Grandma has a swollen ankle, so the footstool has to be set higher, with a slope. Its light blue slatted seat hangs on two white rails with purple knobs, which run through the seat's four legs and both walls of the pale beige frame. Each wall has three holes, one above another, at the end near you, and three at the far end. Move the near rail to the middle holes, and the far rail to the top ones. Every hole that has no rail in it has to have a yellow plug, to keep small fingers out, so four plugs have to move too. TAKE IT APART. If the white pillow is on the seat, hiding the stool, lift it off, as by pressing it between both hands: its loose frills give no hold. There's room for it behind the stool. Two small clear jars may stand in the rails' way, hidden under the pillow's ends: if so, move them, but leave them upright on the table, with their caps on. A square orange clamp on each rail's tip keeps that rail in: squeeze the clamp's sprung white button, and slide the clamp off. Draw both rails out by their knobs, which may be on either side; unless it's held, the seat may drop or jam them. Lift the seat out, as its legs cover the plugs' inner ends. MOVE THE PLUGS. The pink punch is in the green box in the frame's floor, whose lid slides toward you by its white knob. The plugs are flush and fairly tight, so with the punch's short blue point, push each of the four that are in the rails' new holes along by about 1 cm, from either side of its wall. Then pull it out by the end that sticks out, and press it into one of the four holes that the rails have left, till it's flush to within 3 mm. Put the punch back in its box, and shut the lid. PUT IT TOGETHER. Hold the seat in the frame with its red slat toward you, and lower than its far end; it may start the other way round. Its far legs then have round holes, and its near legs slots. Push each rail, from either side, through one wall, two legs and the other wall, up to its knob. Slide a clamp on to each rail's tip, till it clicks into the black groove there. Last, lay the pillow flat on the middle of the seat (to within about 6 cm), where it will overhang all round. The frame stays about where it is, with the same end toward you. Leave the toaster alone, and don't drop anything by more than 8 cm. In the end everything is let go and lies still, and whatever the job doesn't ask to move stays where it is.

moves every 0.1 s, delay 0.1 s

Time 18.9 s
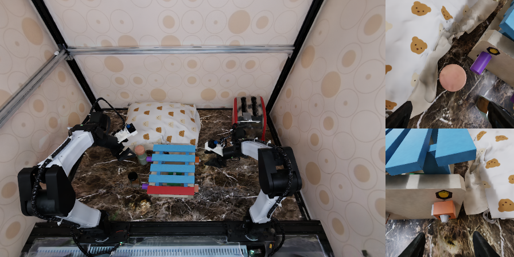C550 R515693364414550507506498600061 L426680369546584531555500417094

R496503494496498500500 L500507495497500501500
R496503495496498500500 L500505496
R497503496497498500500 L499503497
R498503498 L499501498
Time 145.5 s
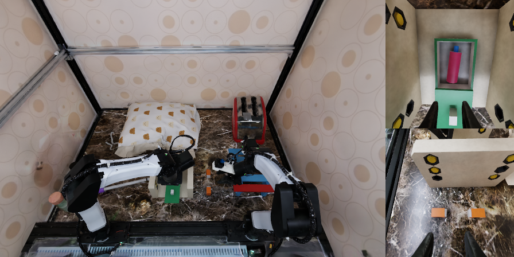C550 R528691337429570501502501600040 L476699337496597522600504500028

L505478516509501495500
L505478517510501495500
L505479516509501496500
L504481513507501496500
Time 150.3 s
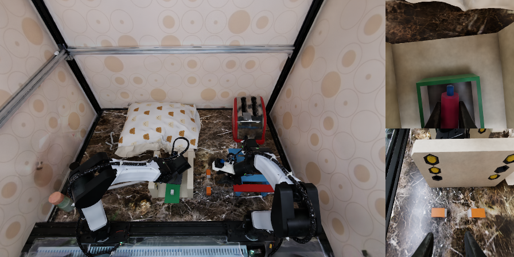C550 R528691337429570501502501600040 L477713349504591541599501488020

L500499500500500500492
L500499500500500500492
L500488500500500500492
L500477500
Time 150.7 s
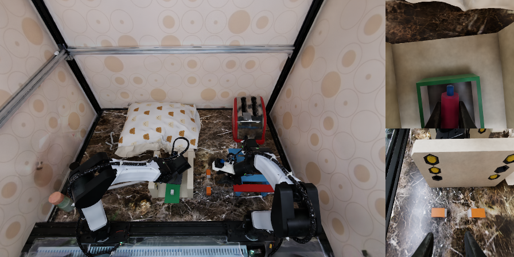C550 R528691337429570501502501600040 L477713349504591541599501488019

L501465499500503499490
L504456500501506498490
L507462497501514497490
L506475494501520498490
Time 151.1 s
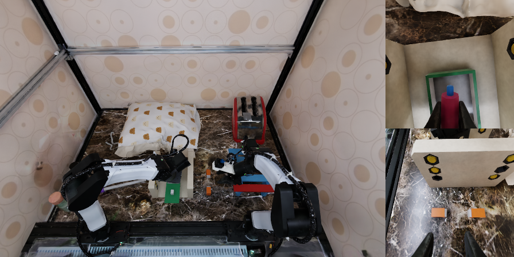C550 R528691337429570501502501600040 L476706348505592540599501485019

L505487490500525500490
L504494489500528500490
L506494490500529499490
L508492492501530498490
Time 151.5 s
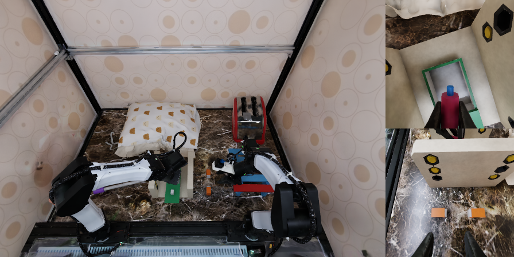C550 R528691337429570501502501600040 L476702345511592537595501467019

L511489493502530496490
L511489493502530496490
L511490492502530496490
L511490493502530496490
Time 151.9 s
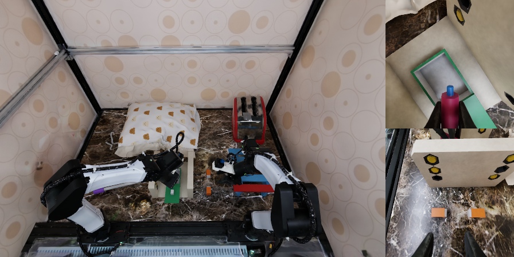C550 R528691337429570501502501600040 L477702341522593530581500441019

L510491492502531496490
L510490492502531496490
L510490491503531495490
L510490490502531495490
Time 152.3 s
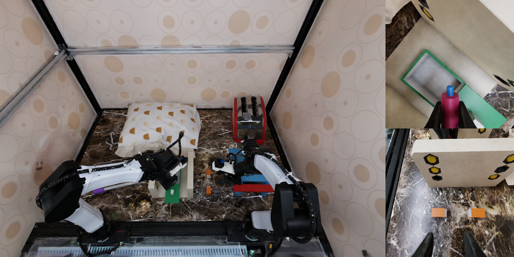C550 R528691337429570501502501600040 L478701338529593523562500421019

L509490489502531495490
L509490489502531496490
L508490488501531496490
L509489488501531496490
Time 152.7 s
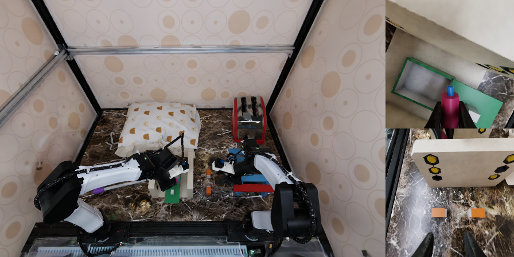C550 R528691337429570501502501600040 L478701335535593514538499408019

L509487489501530495490
L511486491501529495490
L515487493501524495490
L518489495501518495490
